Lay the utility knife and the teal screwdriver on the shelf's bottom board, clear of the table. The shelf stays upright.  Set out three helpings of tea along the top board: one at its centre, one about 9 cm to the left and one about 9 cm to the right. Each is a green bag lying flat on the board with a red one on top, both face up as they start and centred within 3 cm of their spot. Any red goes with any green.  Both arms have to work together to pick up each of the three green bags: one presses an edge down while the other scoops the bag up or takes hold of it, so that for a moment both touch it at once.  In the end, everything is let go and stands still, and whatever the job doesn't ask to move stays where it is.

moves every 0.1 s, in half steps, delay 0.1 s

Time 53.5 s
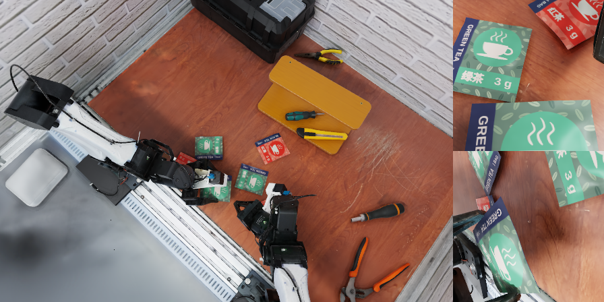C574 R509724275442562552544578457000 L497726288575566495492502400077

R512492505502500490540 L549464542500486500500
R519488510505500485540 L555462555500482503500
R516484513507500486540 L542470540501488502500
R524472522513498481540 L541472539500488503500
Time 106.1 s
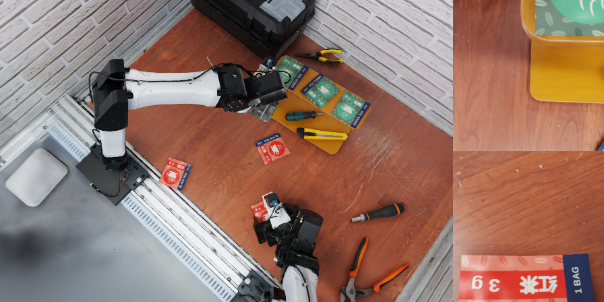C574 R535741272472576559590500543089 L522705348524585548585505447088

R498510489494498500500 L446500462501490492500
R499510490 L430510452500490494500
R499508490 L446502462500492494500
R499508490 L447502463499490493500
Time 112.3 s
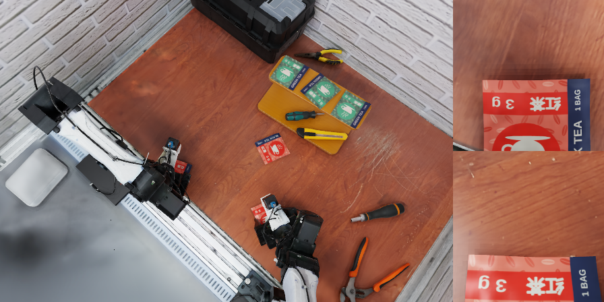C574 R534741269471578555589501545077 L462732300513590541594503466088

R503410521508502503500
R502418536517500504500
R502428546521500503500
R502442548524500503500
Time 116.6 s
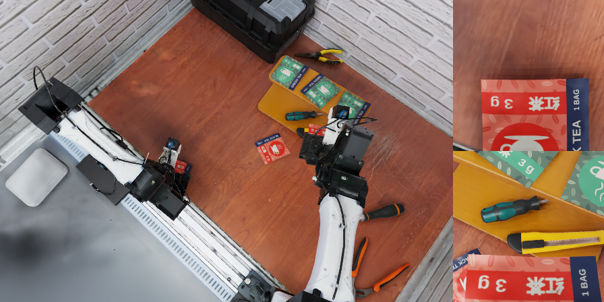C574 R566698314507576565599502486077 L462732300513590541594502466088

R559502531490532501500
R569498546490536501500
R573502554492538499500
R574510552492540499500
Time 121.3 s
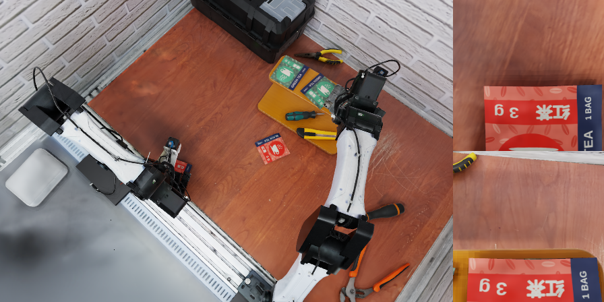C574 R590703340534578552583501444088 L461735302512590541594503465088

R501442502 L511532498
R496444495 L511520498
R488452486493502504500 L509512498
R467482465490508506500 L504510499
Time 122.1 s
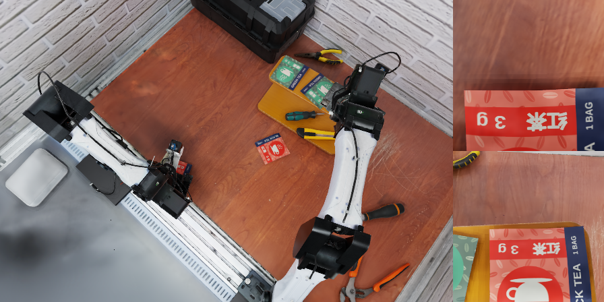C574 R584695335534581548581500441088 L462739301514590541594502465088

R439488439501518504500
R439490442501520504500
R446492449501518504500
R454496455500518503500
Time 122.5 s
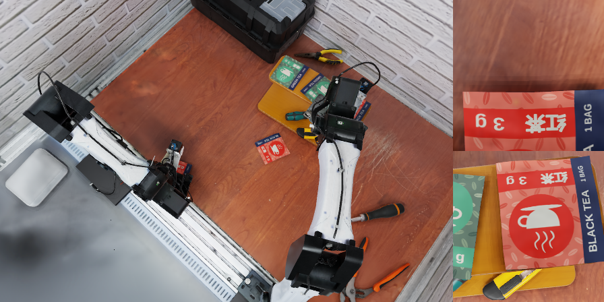C574 R574696326535583543577501436088 L463739301514590541594501465088

R461498457500516503500
R474496467498512501500
R480492470498512501500
R482492473498510501500
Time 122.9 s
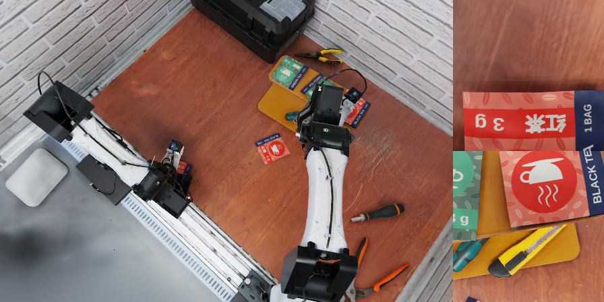C574 R568697322536584541573502431088 L463739301514590541594501465088

R480496470498508501500
R478496469498506501500
R479492473498506501500
R482490476498506501500
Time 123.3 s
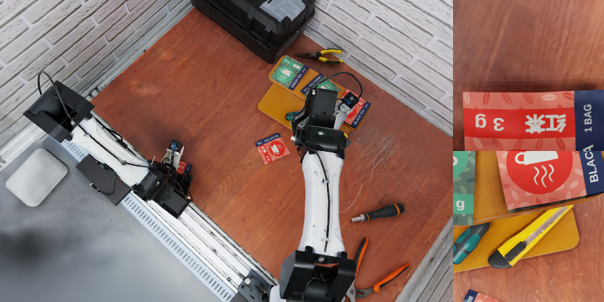C574 R565698319537584539571502429088 L463739301514590541594501465088

R482492476497506500500
R485494476497506500500
R489494478
R493492482
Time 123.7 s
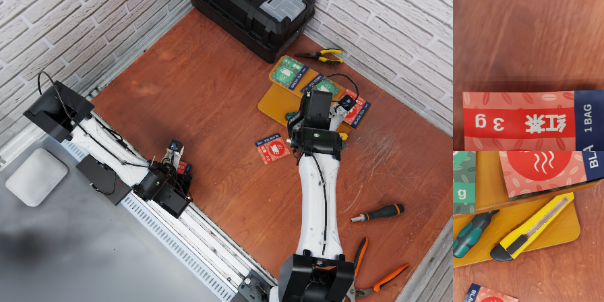C574 R563698318537585539569503428089 L463739301514590541594501465088

R496492483
R495490485
R495490485
R495492488
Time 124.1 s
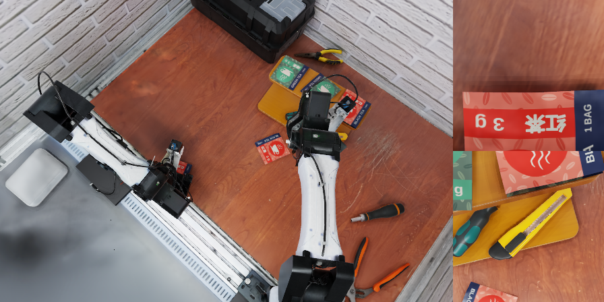C574 R563698317537585538568503427089 L463739301514590541594501465088

R498494491
R499498496
hold
hold
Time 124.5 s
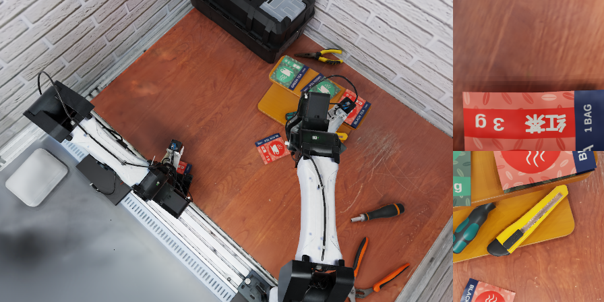C574 R563697316538585538568502427089 L463739301514590541594501465088

hold
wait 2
L497502500500500500495
L497502500500500500495
L497502500501500502492
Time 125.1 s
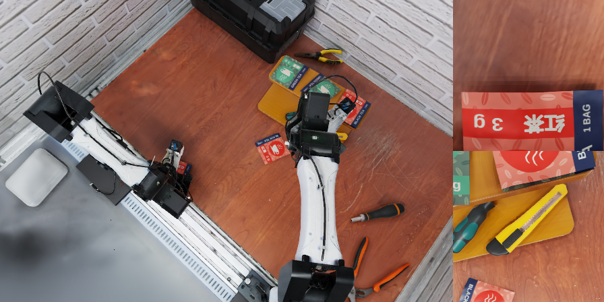C574 R563697316538585537568502427089 L463739301514590541594501465085

L496502501500500503492
L494502500500500503492
L494502500500500503492
L494502500500498503495
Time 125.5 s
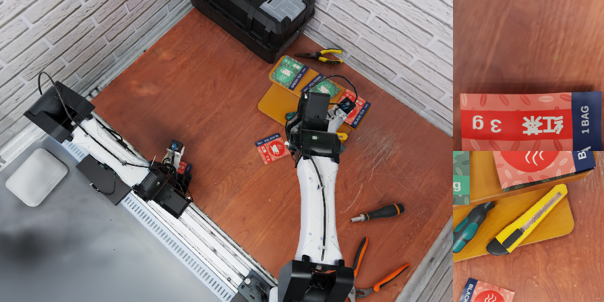C574 R562697316538585537568502427089 L463739301515590541594501465078

L494502500500498503495
L496494498500498503506
L496486498
L497462500
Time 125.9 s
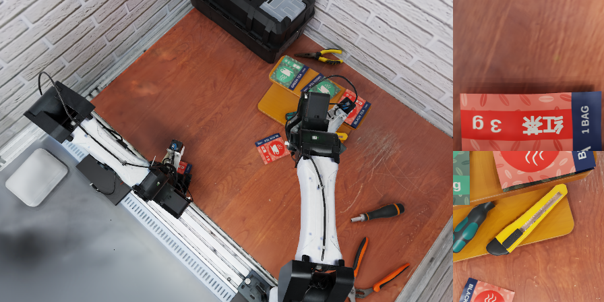C574 R562697316538585537568502427089 L463739301515590541594501465077

L499436498
L504420499
L507414499
L502438506
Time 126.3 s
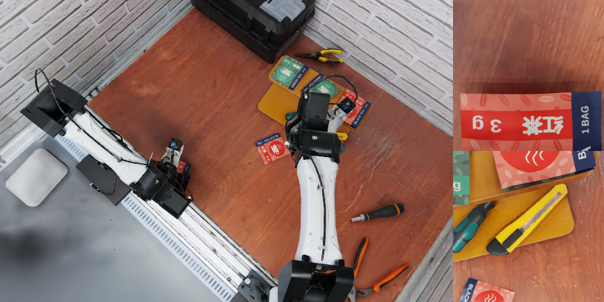C574 R562697316538585537568502427089 L463734301512591541594503465077

L498460507
L500476506
L505478503
L510478499499500493500
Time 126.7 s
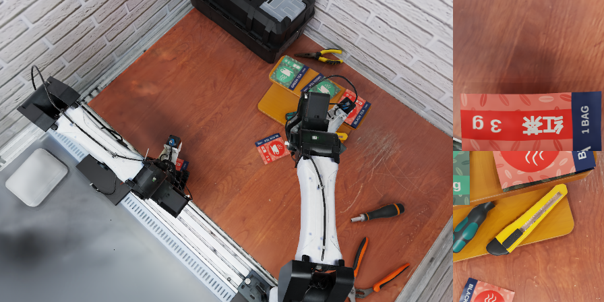C574 R562697316538585537568502427089 L462729301510590541594505465077

L511480498499500490500
L511482498499500490500
L508488501500500494500
L507492502
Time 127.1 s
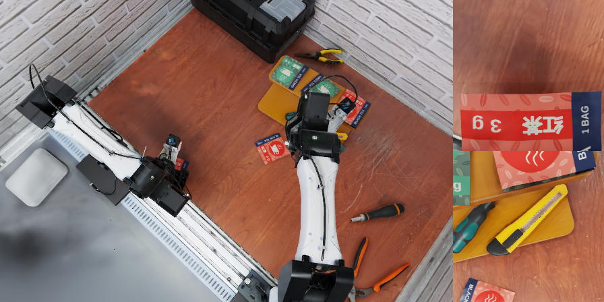C574 R563697316538585538568502427089 L462727301512591540594503465077

L505496503
L503498503
hold
hold
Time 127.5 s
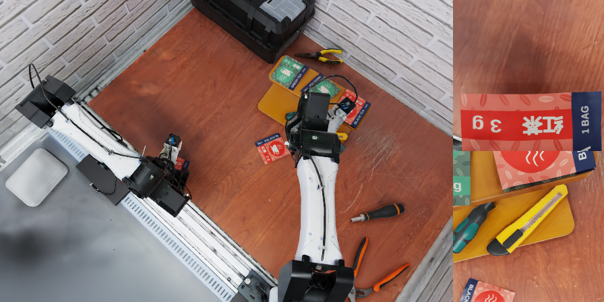C574 R563697316538585538568502427089 L463727301513590541594503465077

hold
hold
hold
L523492517502502499500
L546480535503506497500
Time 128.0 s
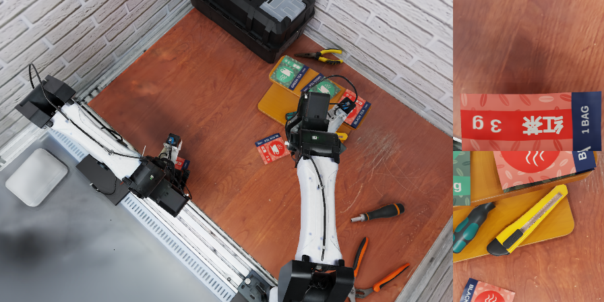C574 R563697316538585538568502427089 L463726301513590541594503465077

L548480535503508497500
L558476534503514495500
L565474536503518495500
L578470544503518495500
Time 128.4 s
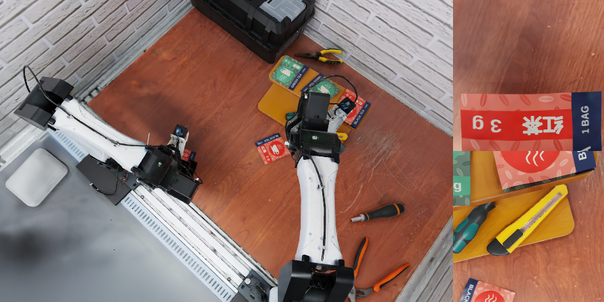C574 R563697316538585538568502427089 L469724308512589543594503466077

L566474533503518495500
L568476533505520496500
L571478537506520498500
L582474546506520495500
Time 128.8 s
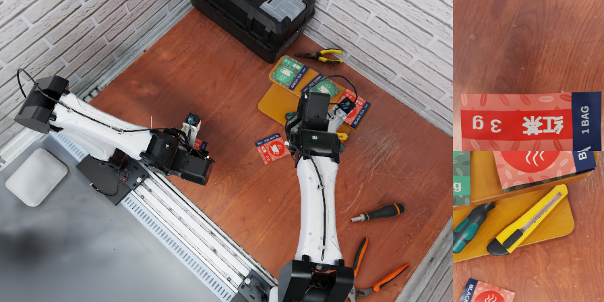C574 R563697316538585538568502427089 L476720314516589543593502463077

L570478535505518493500
L570478535505518493500
L575476538505518496500
L586472548506518495500
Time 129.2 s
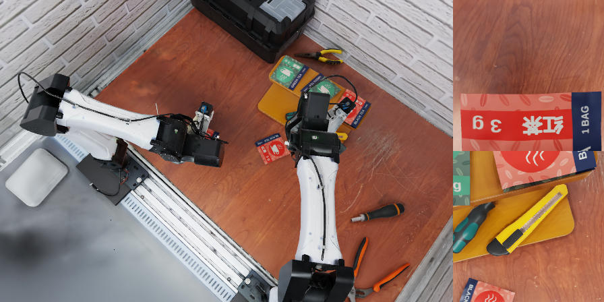C574 R563697316538585538568502427089 L485716321518588545591503458077

L573478535505516493500
L573478532505518493500
L577476537503518495500
L589470548503518492500
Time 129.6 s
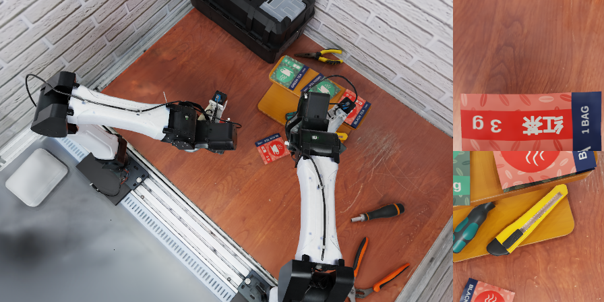C574 R563697316538585538568502427089 L494712328520586546589504454077

L575478535501516492500
L574480534501518492500
L580478534501518492500
L592472545502518490500
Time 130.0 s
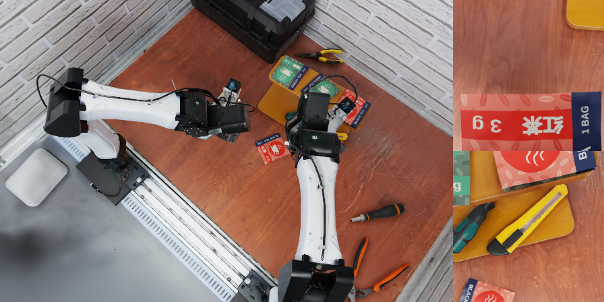C574 R563697316538585538568502427089 L502708335523585547587504451077

L578478533502516490500
L577478534502516490500
L578478536501518492500
L591472548502518490500
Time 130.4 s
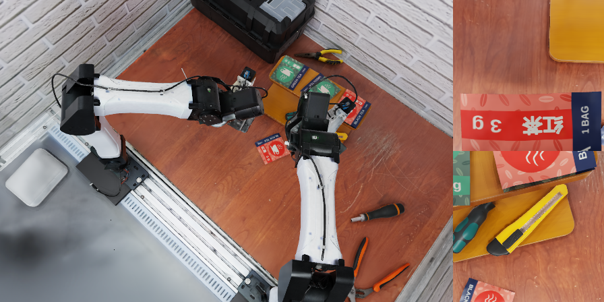C574 R563697316538585538568502427089 L510705341525584548585505448077

L577478537502516490500
L577478534502516490500
L581476536501518492500
L591472548502518490500
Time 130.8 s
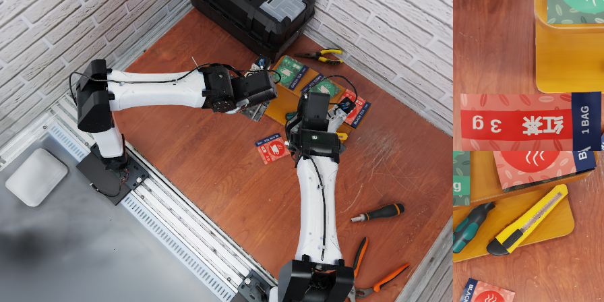C574 R563697316538585538568502427089 L520700349529583549582504444077

L572480538501514492500
L568484536500516494500
L571484537500518494500
L586476548502518493500
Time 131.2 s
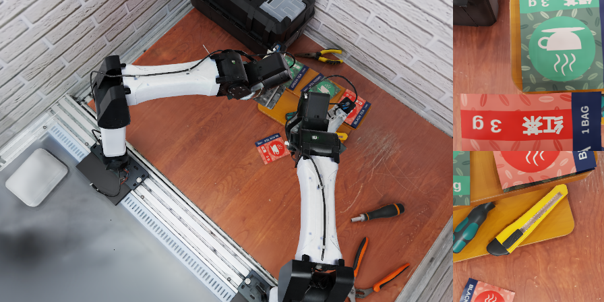C574 R563697316538585538568502427089 L530696356533581549580503441077

L569486538502516493500
L567490535502516496500
L561494532502516496500
L570490535500516494500
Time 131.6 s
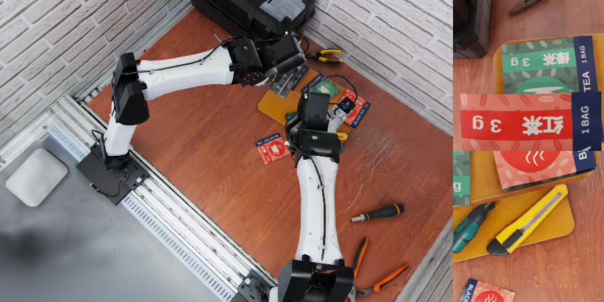C574 R563697316538585538568502427089 L539692362536580549578503437077

L559494531500514494500
L548508525500512497500
L540520516500512497500
L536526511499512496500
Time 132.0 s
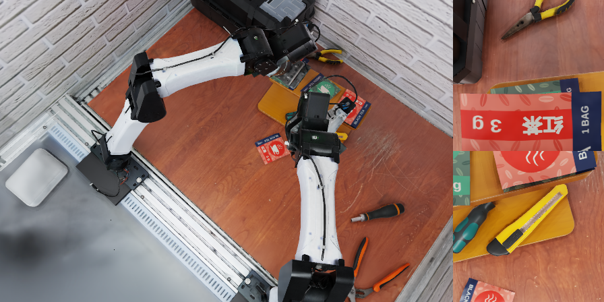C574 R563697316538585538568502427089 L545691367538579549576504435077

L533524511500510494500
L532520509499508493500
L532524509501506492500
L532530507501506492500
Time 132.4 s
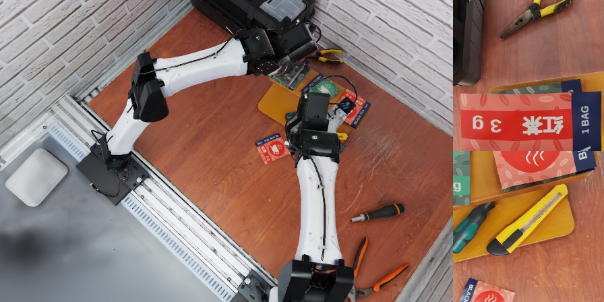C574 R563697316538585538568502427089 L546692368537579548575505434077

L531534505499506493500
L529528506499506490500
L532518507501506489500
L529514506499506490500
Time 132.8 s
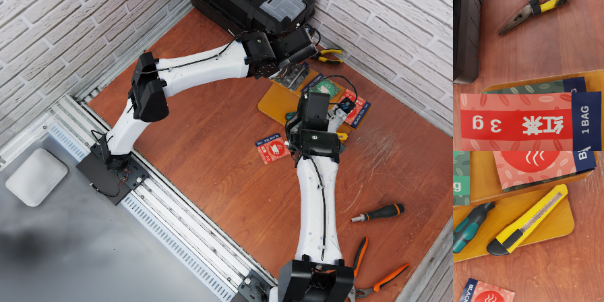C574 R563697316538585538568502427089 L546696368536580548575506434077

L529504506501506489500
L529502506501506489500
L529502506501506489500
L528502505501506489500
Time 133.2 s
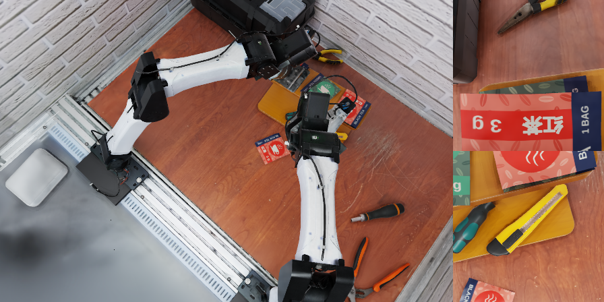C574 R563697316538585538568502427089 L546697368537580548574505433077

L525504505499506490500
L520506504499504493500
L514504504
L507506502
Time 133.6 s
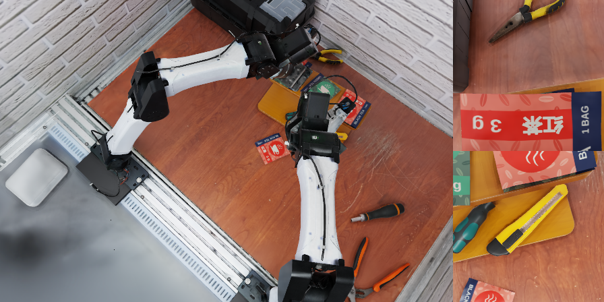C574 R563697316538585538568502427089 L549697369541578547573502432077

L503504500
hold
hold
hold
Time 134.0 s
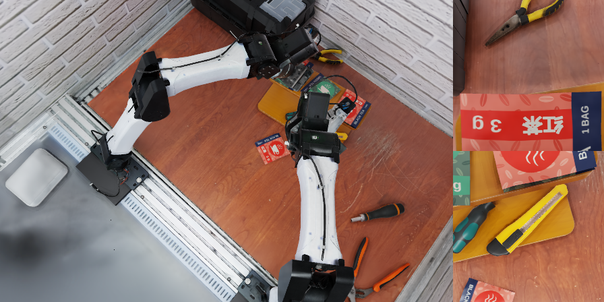C574 R563697316538585538568502427089 L550697369542578546573501431077

L499500498501500502514
L497500500501500502512
L497500500501500502508
hold
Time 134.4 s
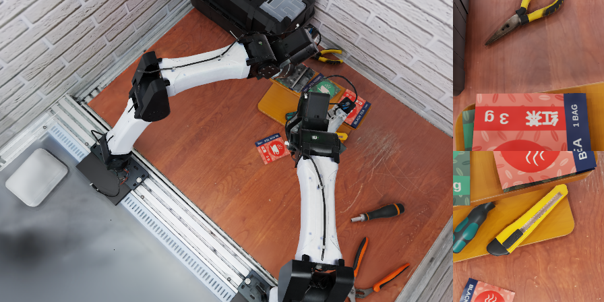C574 R563697316538585538568502427089 L550697369542578546573501431088

hold
hold
R483522502500504497500
R467546505502510496500
R454570505500516494500 L500490500
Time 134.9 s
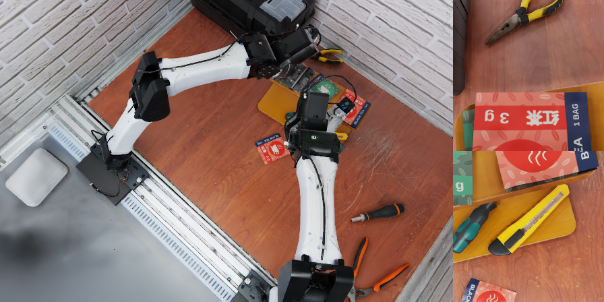C574 R562697316538584538568502427089 L550697369542578546573502431088

R453582501501522492500 L501480502
R464578502502526490500 L503472500
R467572502506528489500 L503460500
R469568503508530488500 L500456500
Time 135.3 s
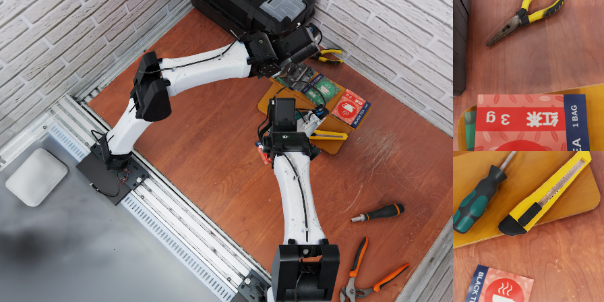C574 R551710317541584535564500423089 L550696369542578546573502431088

R469568500508530488500 L499458498
R467572499506528489500 L489456496
R468572496506528489500 L480458496
R470570496505528488500 L475456495
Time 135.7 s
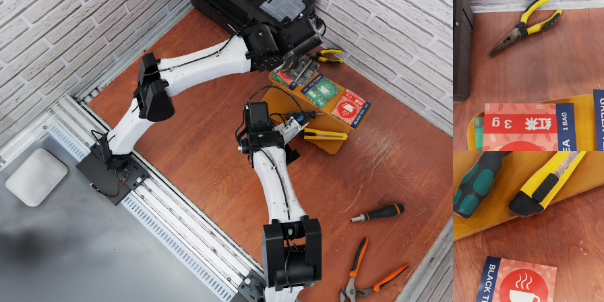C574 R543720319547582533558500418089 L551689369543577547573501431088

R476562494505528488500 L451462495498498504500
R479554494505526488500 L427470492
R485538497506524489500 L408472492495496504500
R496514501508518491500 L407442496500496494500
